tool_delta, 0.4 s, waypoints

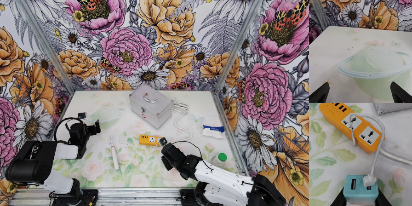R 76 806 320, -25 80 55, 85 -10 52, 41. L -389 779 513, -10 36 93, 99 -3 12, 94. Camera 868, 1 76 65, 100 -1 0

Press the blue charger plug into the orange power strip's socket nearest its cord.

R539515498490537535488 L500500500
